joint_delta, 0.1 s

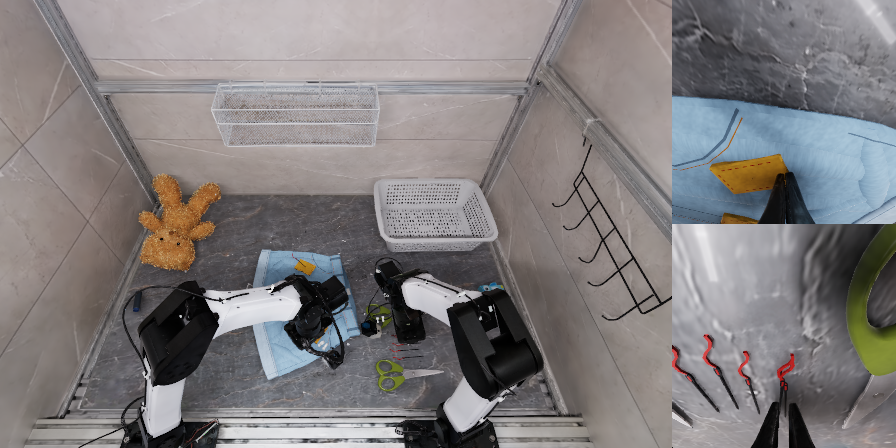R joints 22 95 49 -49 14 -71, 237 -252 20, 1 -25 -97, 100 6 0, 9. L joints -54 114 77 -51 -5 87, 229 13 26, 10 3 -99, -63 78 -4, 0. Camera -120 -49 883, 65 -1 -76, -1 -100 1

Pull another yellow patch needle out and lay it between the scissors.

R502500507493505500499 L501524491524495507500
